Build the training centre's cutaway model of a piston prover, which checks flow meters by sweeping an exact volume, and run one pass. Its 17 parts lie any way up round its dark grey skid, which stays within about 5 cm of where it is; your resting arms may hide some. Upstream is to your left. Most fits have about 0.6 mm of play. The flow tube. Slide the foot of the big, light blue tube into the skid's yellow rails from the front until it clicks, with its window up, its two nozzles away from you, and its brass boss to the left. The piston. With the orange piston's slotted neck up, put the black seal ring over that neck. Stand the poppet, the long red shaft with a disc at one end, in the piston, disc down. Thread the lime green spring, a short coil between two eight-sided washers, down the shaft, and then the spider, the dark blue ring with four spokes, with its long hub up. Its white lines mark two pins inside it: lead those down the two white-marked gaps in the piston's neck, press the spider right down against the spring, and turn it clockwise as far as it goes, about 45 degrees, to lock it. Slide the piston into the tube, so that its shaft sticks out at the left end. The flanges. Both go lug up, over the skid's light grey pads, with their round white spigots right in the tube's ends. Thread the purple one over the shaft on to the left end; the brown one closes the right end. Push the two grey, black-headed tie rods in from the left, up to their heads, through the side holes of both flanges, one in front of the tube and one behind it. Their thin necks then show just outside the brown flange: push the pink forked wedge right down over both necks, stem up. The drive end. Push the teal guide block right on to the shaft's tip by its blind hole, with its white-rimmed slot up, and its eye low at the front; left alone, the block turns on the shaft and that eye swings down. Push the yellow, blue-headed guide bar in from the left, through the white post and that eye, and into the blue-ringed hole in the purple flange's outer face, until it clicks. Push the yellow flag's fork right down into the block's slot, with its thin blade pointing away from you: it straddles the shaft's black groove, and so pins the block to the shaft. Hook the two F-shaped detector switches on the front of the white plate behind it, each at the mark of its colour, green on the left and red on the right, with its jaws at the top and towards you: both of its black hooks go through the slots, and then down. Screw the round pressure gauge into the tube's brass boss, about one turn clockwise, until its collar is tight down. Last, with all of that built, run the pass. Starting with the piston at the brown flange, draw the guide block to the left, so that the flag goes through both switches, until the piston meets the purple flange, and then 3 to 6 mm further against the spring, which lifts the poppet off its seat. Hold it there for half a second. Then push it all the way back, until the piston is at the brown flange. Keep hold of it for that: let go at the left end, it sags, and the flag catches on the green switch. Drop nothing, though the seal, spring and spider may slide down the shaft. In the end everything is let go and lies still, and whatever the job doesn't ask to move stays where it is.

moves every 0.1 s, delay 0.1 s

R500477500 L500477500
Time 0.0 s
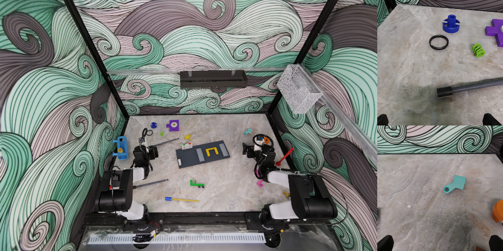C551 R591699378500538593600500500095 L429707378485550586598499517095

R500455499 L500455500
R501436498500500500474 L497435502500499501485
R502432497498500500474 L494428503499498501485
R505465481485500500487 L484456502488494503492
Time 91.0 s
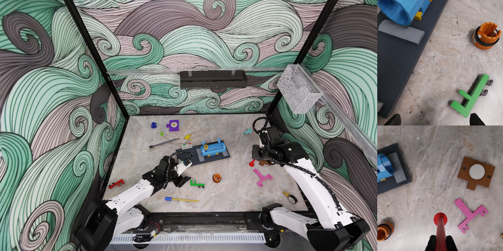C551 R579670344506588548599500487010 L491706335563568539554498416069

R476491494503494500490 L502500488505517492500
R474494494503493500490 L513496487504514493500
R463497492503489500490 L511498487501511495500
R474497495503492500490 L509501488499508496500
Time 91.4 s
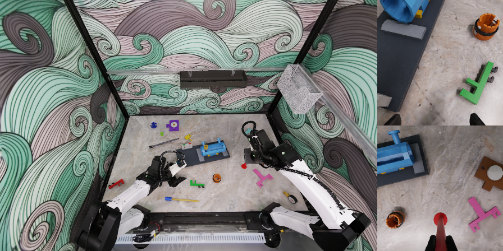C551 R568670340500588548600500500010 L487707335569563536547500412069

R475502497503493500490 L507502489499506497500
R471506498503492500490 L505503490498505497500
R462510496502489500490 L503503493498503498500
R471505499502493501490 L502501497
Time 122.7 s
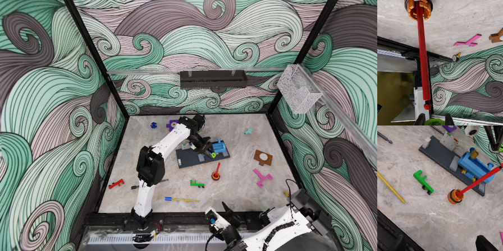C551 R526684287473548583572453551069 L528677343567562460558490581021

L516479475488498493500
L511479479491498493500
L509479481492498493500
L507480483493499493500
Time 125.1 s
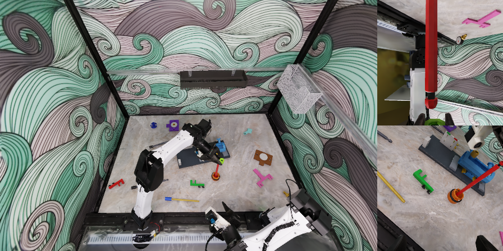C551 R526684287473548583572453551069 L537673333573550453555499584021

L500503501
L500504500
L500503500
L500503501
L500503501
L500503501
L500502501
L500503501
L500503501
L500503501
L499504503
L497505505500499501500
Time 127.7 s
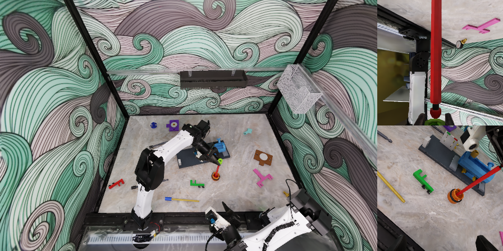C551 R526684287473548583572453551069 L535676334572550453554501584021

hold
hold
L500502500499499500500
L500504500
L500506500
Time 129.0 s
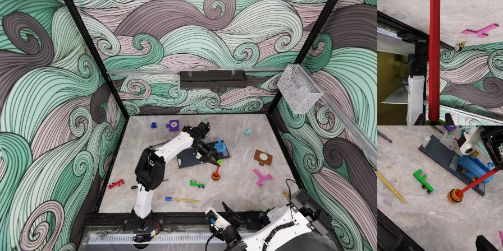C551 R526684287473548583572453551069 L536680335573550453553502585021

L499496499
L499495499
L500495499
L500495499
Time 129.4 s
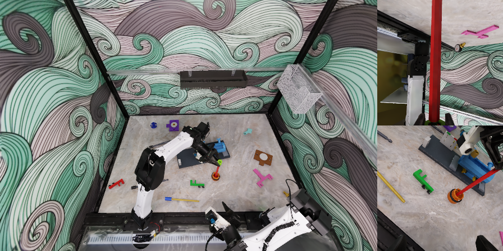C551 R526684287473548583572452551069 L535680335573550453553503585021

L500495499
L500495499
L500497500
hold
hold
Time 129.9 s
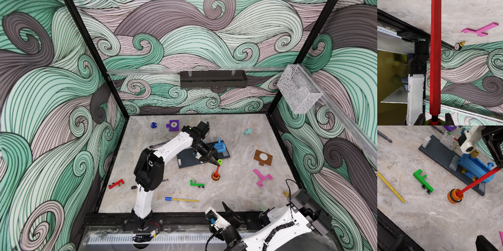C551 R526684287473548583572452551069 L535679334573550454553502585021

hold
L500503500
L500506500
L500507500
L500509500
L501510501
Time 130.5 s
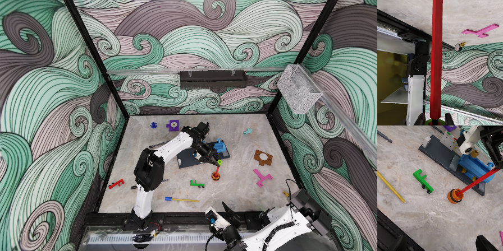C551 R526684287473548583572452551069 L535680334573550454553502585021

L501510501
L501508501
L501506500
L500505500
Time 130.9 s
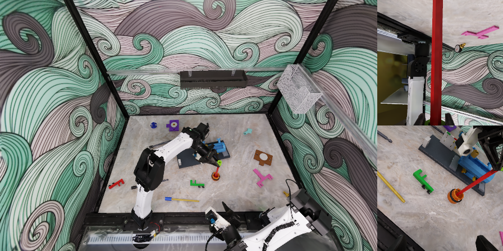C551 R526684287473548583572452551069 L535681334573550454553502585021

L500505500
L500504500
L500503500
L500503500
L500503500
L500503500
L500503500
L500502500
L501502500
hold
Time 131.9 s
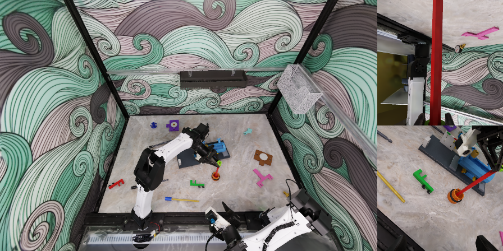C551 R526684287473548583572452551069 L535682334573550454553502585021

hold
hold
hold
hold
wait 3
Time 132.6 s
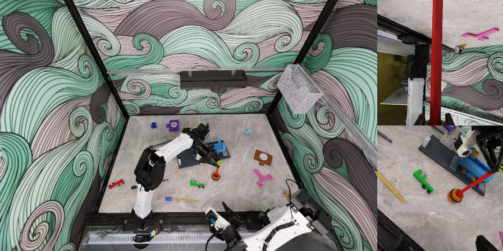C551 R526684287473548583572452551069 L535682334573550454553502585021

hold
L500505500
L500509500
L500512500
L500509500
L500508500
L500508500
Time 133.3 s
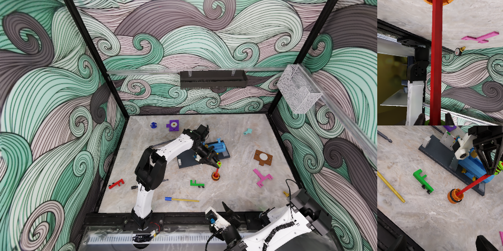C551 R526684287473548583572452551069 L535685334573550453552503585021

L500509500
L500510500
L500508500
L500505500
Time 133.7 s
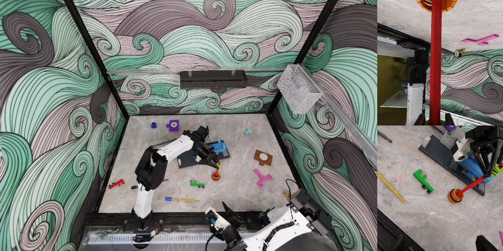C551 R526684287473548583572452551069 L535688334573550454552502585021

L500502500
hold
hold
hold
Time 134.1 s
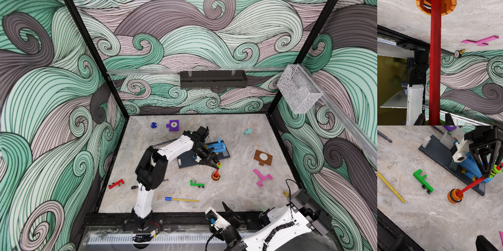C551 R526684287473548583572452551069 L535689335573550454552502585021

hold
hold
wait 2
L500500500500500500521
L500500500500500500521
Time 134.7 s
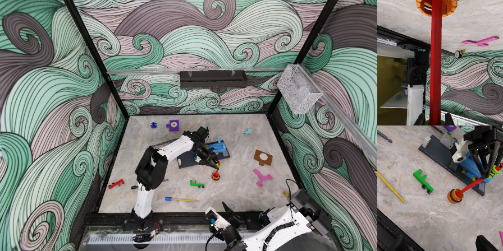C551 R526684287473548583572452551069 L535689334573550454553502585025

L500500500500500500513
hold
hold
hold
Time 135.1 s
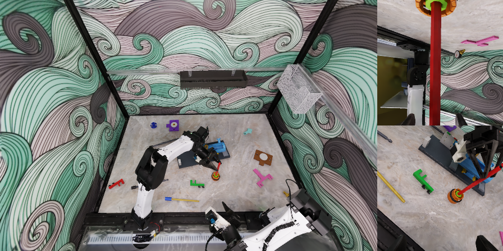C551 R526684287473548583572452551069 L535689335573550454553502585041

hold
hold
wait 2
R506498510497504493490 L492494506
R513497520494507486490 L483489511
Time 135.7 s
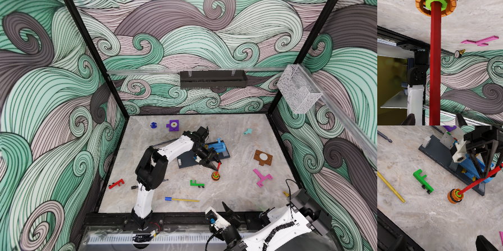C551 R526684287473549583572452551067 L535689335573550454553502585041

R519496525490509480495 L476483516
R521495525487508478500 L473479517
R522496520484506478500 L470486517505502504500
R524499517483505477500 L468495516510505507500
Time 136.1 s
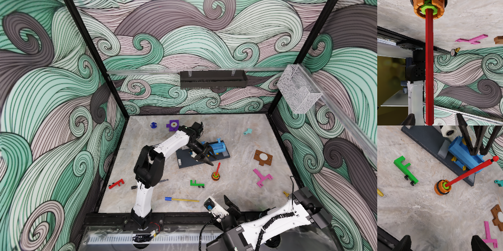C551 R531684295491558581568445548060 L529685341574550456551499586041

R524501513480503478500 L464505519515506511500
R524501511479502479500 L461513522519507514500
R524501508476501481500 L458516524522507516500
R523501506475501483500 L458517526524508517500
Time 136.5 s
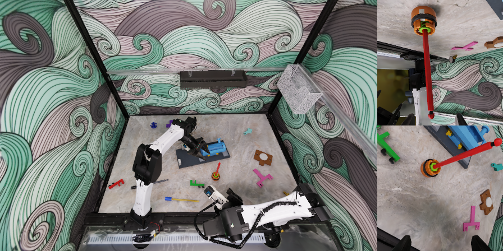C551 R538684301510571570560440553060 L520684348570560462554490583041

R521501503473500486500 L458516527525508517500
R520501501472499488500 L458515529525508517500
R518501499471497491500 L457513531526507517500
R516500497470496494500 L457511532527507516500
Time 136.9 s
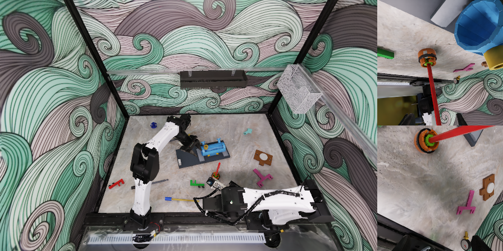C551 R546685305525583550554445564060 L508690357559576473561480576041

R513500495469495498500 L457508534528508516500
R510499494469494501500 L457506535529508516500
R507499493469493505500 L457502535531508515500
R504499492470492508500 L457500536532508515500
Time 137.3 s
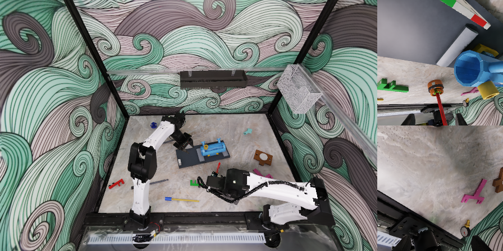C551 R552685307529592525553462576060 L497696365547587486569473567041

R501498492471491512500 L458498538532507515500
R498497492472491515500 L459497542533507515500
R495496493475490519500 L459497543533507515500
R492496494477490522500 L458496544533507515500
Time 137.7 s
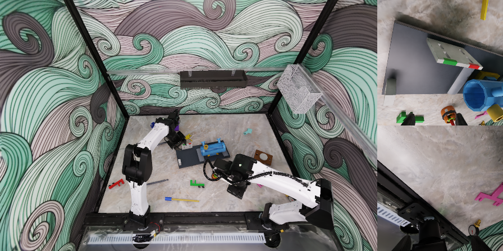C551 R555686307522598500554488584060 L485700373536593504577468556041

R489495496480490526500 L458494546534507515500
R487496498482490528500 L459492547535507515500
R485497501486489530500 L459490549535507515500
R484497503489489531500 L460488550536507515500
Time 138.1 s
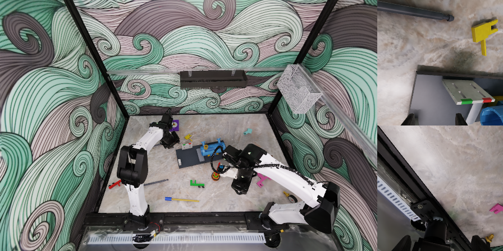C551 R556685308503598481551514585060 L474705381527593523584465542041

R483496506493490533500 L460486552536506515500
R482495508496491535500 L460484552536506515500
R483494511500491535500 L461481553537506515500
R483493513503492536500 L460479553538506515500
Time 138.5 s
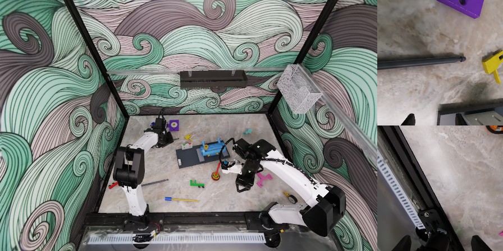C551 R556686310480594473542534585060 L463710390520588542590466528041

R483492516507492535500 L460477553538506515500
R484491518510493535500 L460475554538506516500
R485490520514494534500 L461475555538505516500
R488489522516495534500 L461480554537505516500
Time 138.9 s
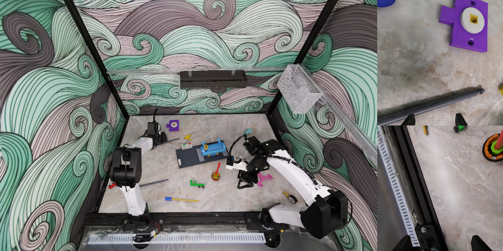C551 R555686314456586475530541586060 L451711400515576563595471513041

R490489523519496533500 L461487551535505516500
R492488525521497532500 L461488548535505516500
R494488525523497530500 L463483547535506515500
R495486525524498527500 L467478545535506515500
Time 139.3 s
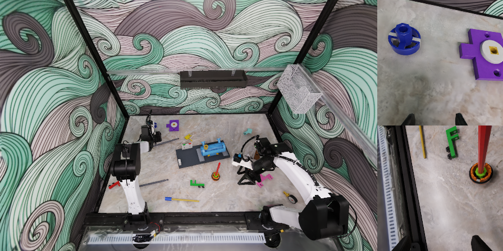C551 R556686320435575486521535591060 L439715411510560579598481502041

R494486520521498522500 L476473537530505512500
R495486517520498519500 L480471533528505511500
R496487516518499517500 L483468531526504510500
R498488515517500515500 L483469530525503509500
